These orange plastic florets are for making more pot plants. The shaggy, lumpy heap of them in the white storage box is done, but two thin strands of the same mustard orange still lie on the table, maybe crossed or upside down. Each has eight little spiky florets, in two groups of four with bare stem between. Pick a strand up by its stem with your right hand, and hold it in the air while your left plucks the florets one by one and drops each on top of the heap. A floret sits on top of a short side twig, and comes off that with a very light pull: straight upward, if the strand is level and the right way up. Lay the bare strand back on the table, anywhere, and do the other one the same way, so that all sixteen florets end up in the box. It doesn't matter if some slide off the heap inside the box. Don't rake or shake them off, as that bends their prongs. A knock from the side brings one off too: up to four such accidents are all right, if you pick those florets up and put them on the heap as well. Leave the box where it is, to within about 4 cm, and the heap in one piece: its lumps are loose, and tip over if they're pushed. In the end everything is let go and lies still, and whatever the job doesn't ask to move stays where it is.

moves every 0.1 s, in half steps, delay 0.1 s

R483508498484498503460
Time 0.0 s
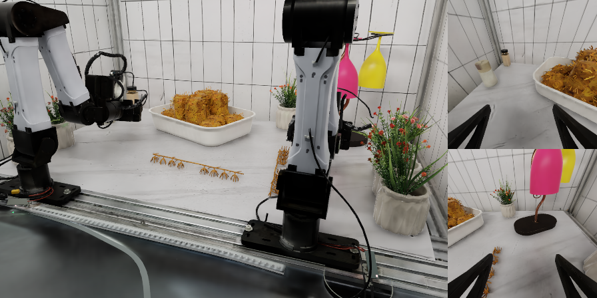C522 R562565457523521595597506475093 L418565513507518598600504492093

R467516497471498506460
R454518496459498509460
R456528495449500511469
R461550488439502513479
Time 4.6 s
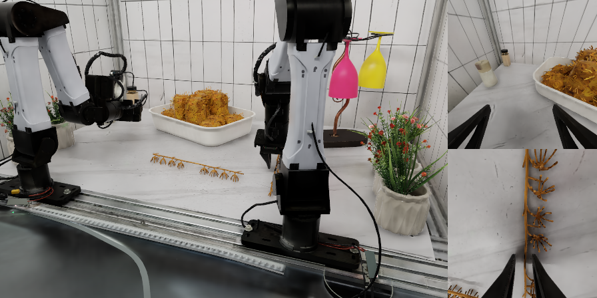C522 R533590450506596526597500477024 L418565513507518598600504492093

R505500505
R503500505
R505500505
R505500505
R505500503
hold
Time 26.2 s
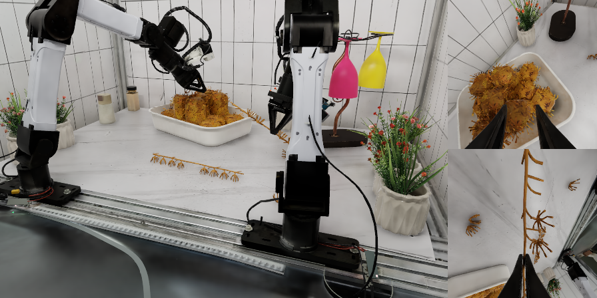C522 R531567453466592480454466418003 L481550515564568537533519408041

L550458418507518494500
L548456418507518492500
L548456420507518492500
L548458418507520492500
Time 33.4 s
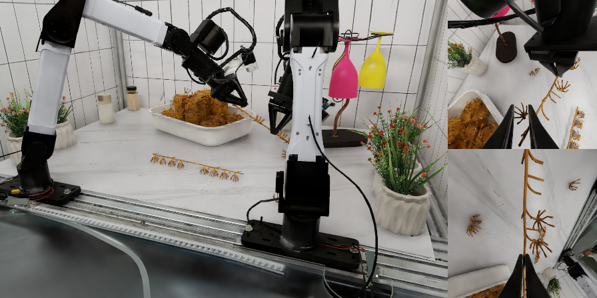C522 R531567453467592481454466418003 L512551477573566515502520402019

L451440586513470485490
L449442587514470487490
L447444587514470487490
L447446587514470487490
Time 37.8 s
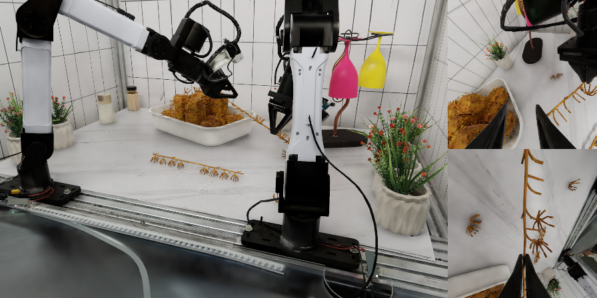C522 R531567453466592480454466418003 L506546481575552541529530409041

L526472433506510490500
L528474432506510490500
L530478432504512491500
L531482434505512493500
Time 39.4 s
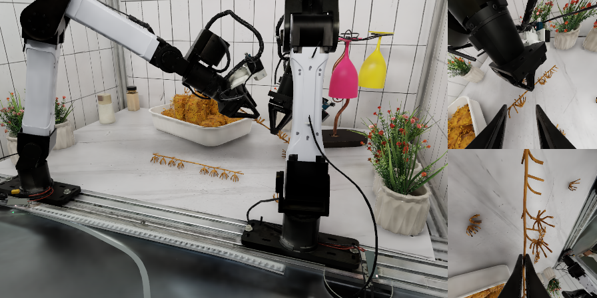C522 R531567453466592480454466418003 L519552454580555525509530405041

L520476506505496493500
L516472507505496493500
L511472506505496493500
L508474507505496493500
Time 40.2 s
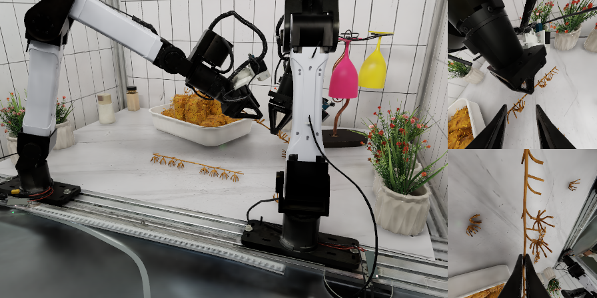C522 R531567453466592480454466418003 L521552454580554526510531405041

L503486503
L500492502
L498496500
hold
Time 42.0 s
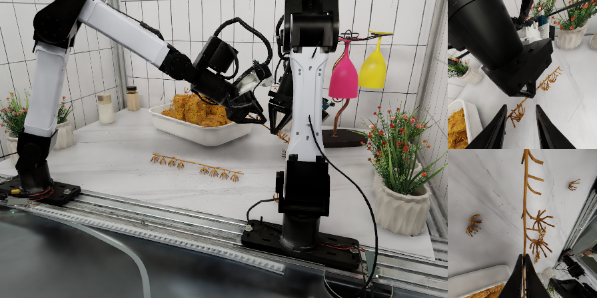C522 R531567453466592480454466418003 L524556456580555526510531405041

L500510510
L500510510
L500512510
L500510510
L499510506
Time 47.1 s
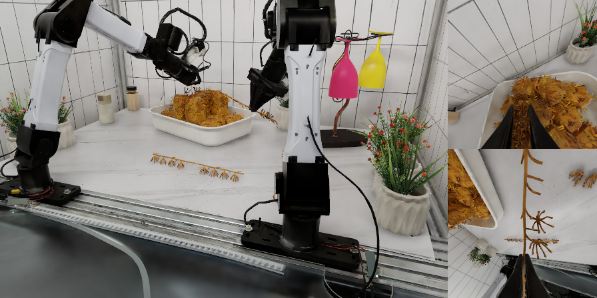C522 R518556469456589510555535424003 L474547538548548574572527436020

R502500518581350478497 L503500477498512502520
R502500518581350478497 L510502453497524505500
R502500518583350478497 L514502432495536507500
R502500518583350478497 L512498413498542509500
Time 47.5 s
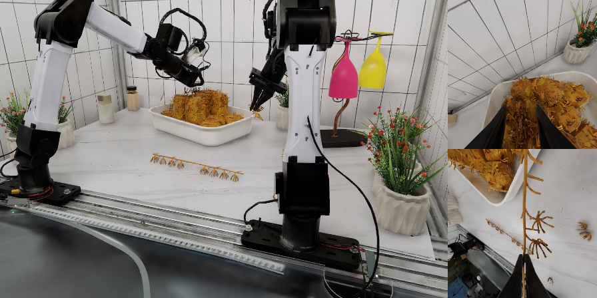C522 R518556469457590510590543502003 L475548537551549571569526433042

R502500518583352478497 L513486407499544506500
R502500518581352478497 L514482405501546506500
R502500518581352478497 L516484406501548504500
R502500518583350478497 L518494402501548504500
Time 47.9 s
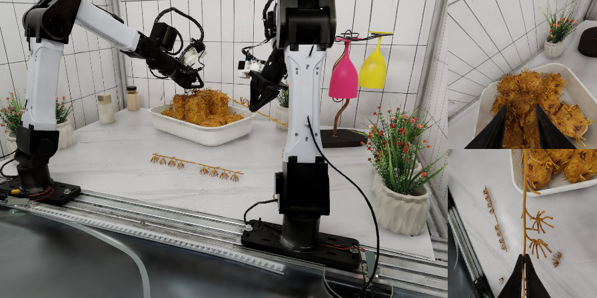C522 R518556469457590510565523572003 L477548527562550560555527421042

R502498518583350478497 L519500398501550504500
R502498520583350478497 L518500396501550504500
R488504537578384483497 L520494395500552502500
R475508557571418489497 L520492395502552500500
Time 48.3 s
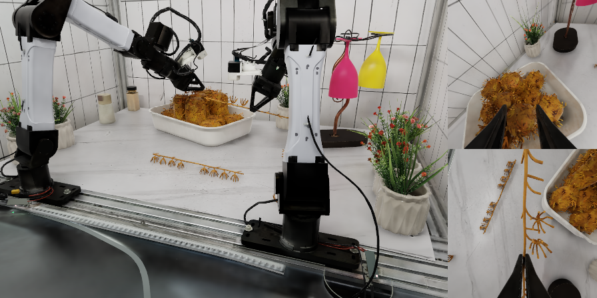C522 R518556469457590511502489599003 L479548516573551545537526411042

R462518572569446495497 L518494394502552500500
R453522584567460498497 L517498392502552500500
R452526590567468500497 L517498392500544500500
R453522596568472502497 L514498395500536500500
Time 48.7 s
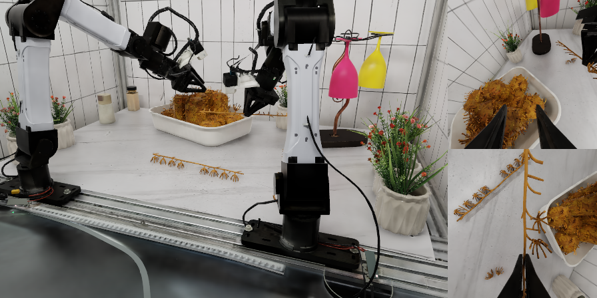C522 R513561474456588521472465590003 L483547505582550529517527405042

R465508583556480502497 L508498414500524500500
R480490566542488505497 L504496423500520500500
R488482550530492506497 L502498432500516502500
R493486534520496506497 L502500432500516502500
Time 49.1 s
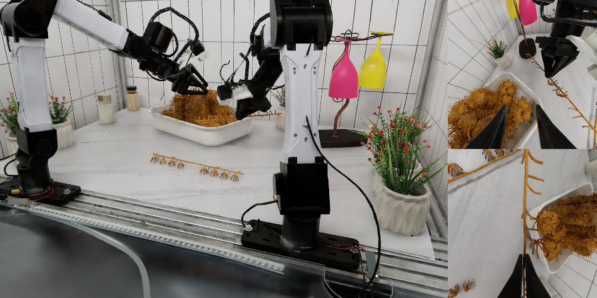C522 R509565482454583533464449578003 L486546495585549519507526404042

R493492524515496505497 L500500443500512502500
R494494520511498504497 L497500449500512502500
R494494518511498504497 L496502454500510502500
R495496515509498504497 L496502454500510502500
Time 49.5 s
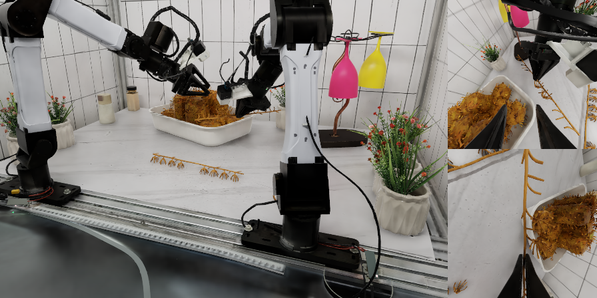C522 R509564484454581536463446576003 L487546490586549516503527404042

R496498511507498503497 L496502452500510502500
R499498506 L495500456500510502500
L495500458500510502500
L495502458500510502500
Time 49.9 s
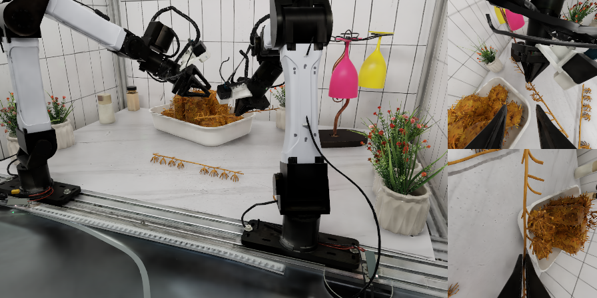C522 R508563486452579539464442573003 L488546486586549514500527404042

L493504460498508502500
L490504465498508502500
L490502472500506502500
L490502473500506502500
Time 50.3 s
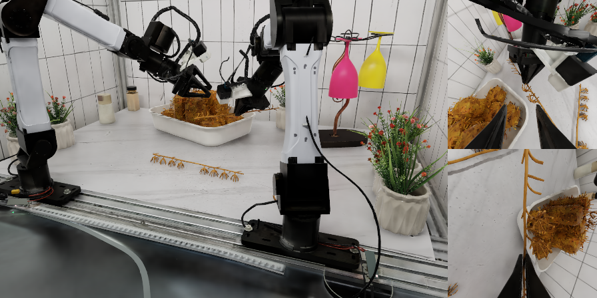C522 R508563486452579539463442573003 L488546484586549513499527404042

L490504473500506502500
L490502473500506502500
L491502477
L495500487
L499502494
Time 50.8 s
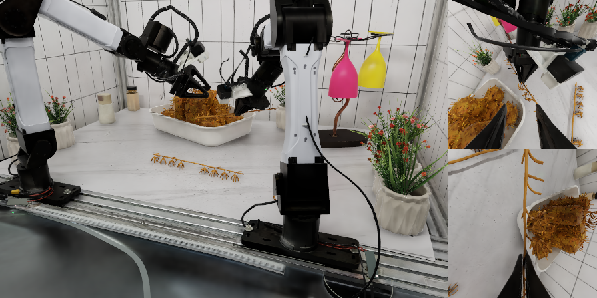C522 R508563486452579539463442573003 L487546482586549511497527404042

L500506498
L500504498
hold
hold
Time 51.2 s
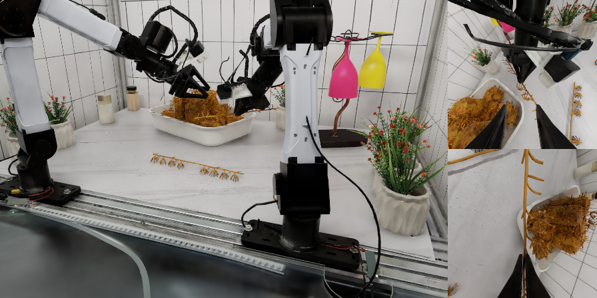C522 R508563486452579539463442573003 L487546481586549511496527404042

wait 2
L514510497498504498500
L529516494499508496500
L543524491497510497500
L548532496498510498500
L537522502500506498500
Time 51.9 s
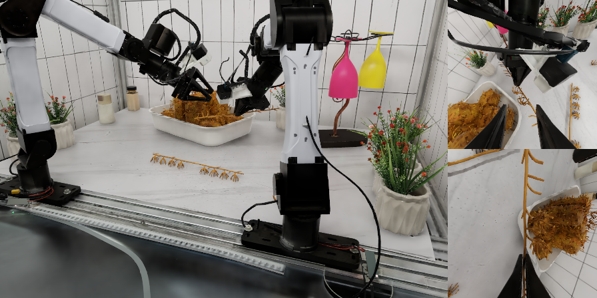C522 R508563485452579538463442573003 L490549479587549506492526404042

L529512512500502498500
L525504519
L523506520502500498500
L521510520500498498500
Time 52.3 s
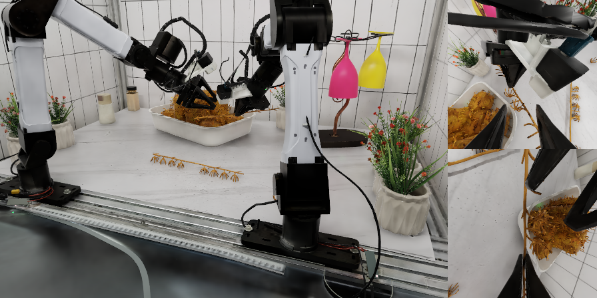C522 R508563485452579538463442573003 L492553478586551503490524403042

L520508518500500500500
L520506518
L520506518500500498500
L518508517
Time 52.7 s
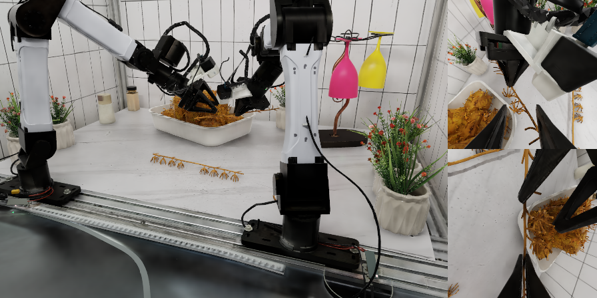C522 R508563485452579538463442573003 L494556479585553503489522403042

L518502515
L516496515
L516490515
L516490515
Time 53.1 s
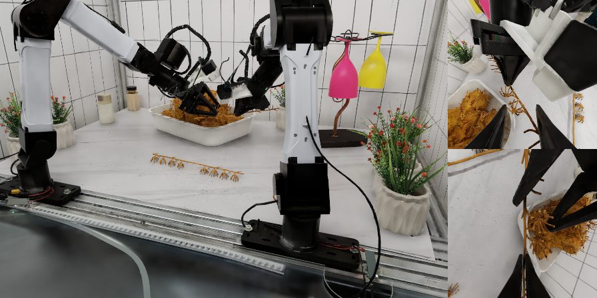C522 R508563485452579538463442573003 L494558479584554502489521403042

L516490515
L516492515
L511492512
L506496507
L503498503
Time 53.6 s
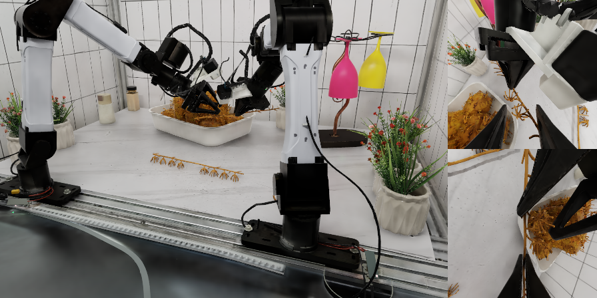C522 R508563485452579538463442573003 L495557480585552502489522403042

hold
hold
hold
hold
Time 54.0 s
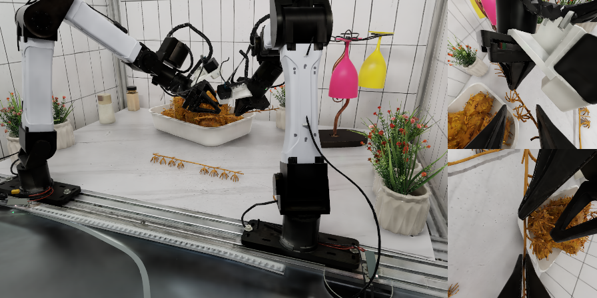C522 R508563485452579538463442573003 L496557481586552503489523403042

L498502500498498502460
L498504500498498502460
L498502500498498502480
L498502498498500502482
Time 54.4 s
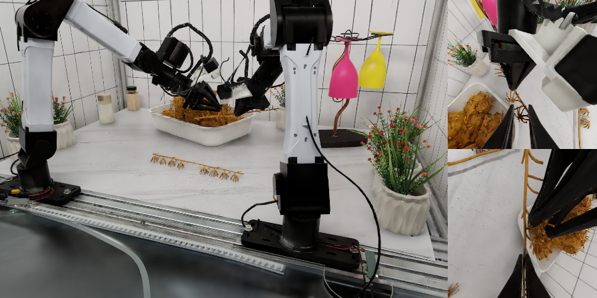C522 R508563485452579538463442573003 L496557481586551503489522403019

L501496496500500502482
L502490491502502500482
L505482487503502497490
L508474482505504497490
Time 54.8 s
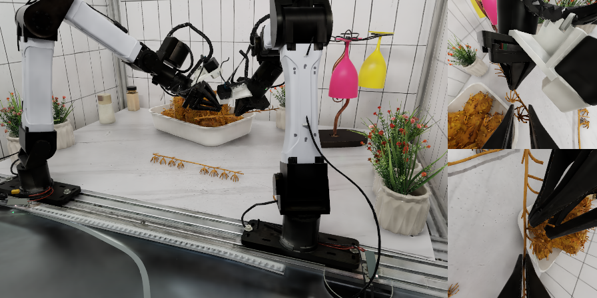C522 R508563485452579538463442573003 L496557480586552502489522403019

L510470479505504495490
L510466479505506495490
L494466510505500495490
L477464544505494497490
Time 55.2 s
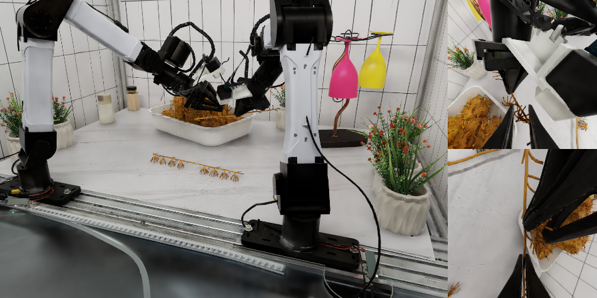C522 R508564485453579538463443573003 L497556479586551501488523403019

L463466567503492497490
L454470582504490499490
L454482580502492502490
L458496572499494504490
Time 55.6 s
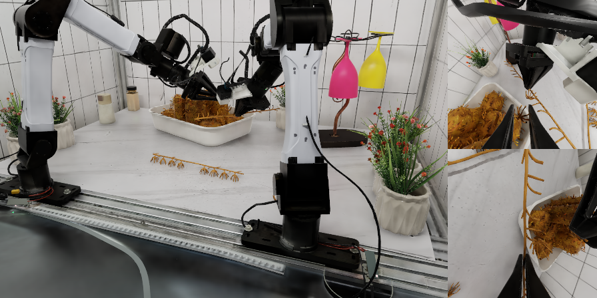C522 R508564485453579538463443573003 L494549490587548507494525403019

L460506568497496505490
L458508569495496505490
L456506569497498505490
L458502571497498503490
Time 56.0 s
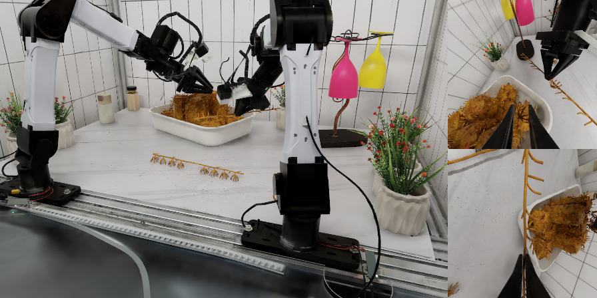C522 R508563486453579539463442573003 L488548503587549512499525403019

L458504569498496502490
L459506566498496502490
L459508566498494502490
L460506570500492502490
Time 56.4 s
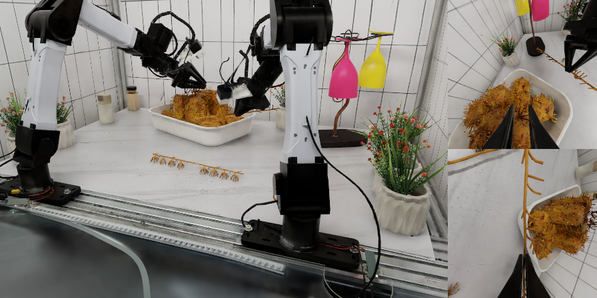C522 R508563485452579539463442573003 L482547516586548516504525403019

L458506572500490502490
L457506573502488500490
L464506559502490500490
L472508543500494500490
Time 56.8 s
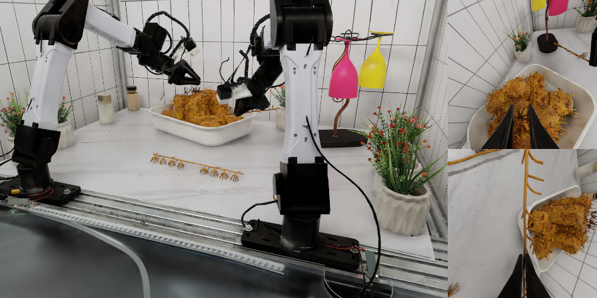C522 R508563485452579538463442573003 L476546529585547523511526404019

L484504522500498500524
L492502508500500502524
L507504476498510502520
L520506451497518503500
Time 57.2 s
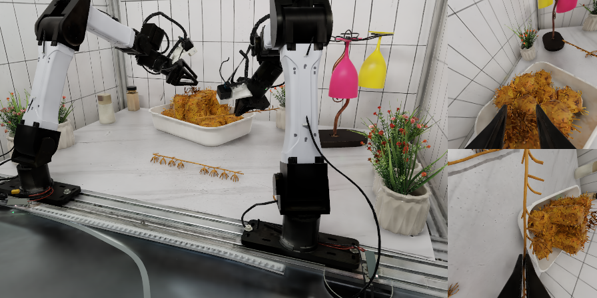C522 R508563485452579538463442573003 L474547533585547525513527405041

L531506428495526503500
L539506414493530504500
L542506401493534504500
L539502399493534504500
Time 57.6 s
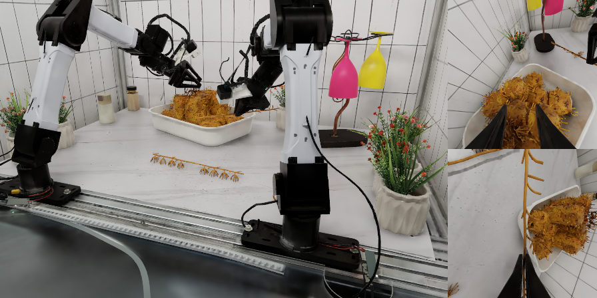C522 R508563485452579538463442573003 L478548528586548518506525403041

L534500401495534503500
L531498399494532501500
L531494399494534501500
L531492397494534501500
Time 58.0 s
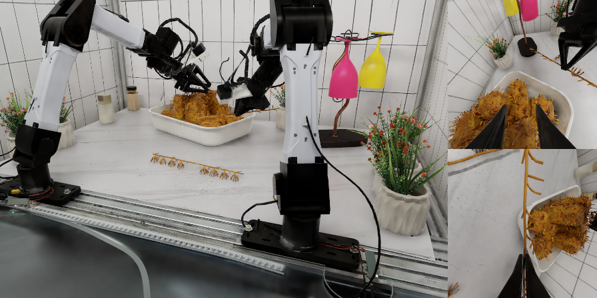C522 R508563485452579538463442573003 L486550515587550502490522403041

L531490397496534501500
L529488399496532499500
L517484427498522498500
L512484434498518498500
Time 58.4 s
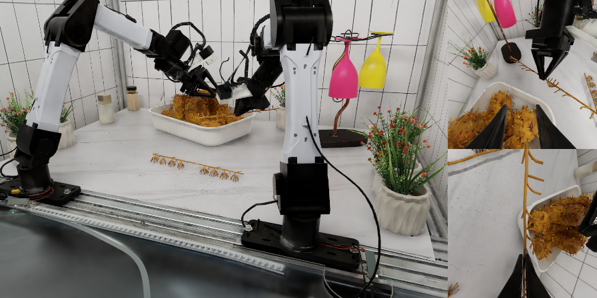C522 R508563485452579538463442573003 L493551501585550486474518405041

L509484439500516498500
L510486434500516500500
L506486443500514500500
L503486448498512500500
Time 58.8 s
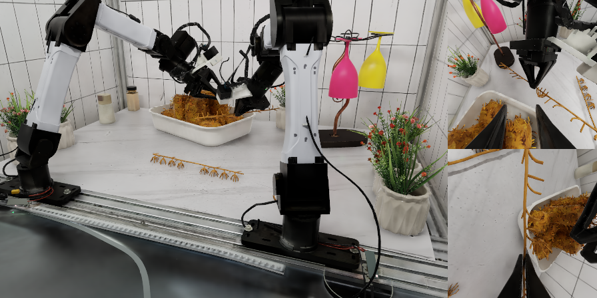C522 R508563485452579538463442573003 L497551494584550480467518407041

L498488455498510500500
L497488458498510500500
L498488455498510500500
L497488458500510500500
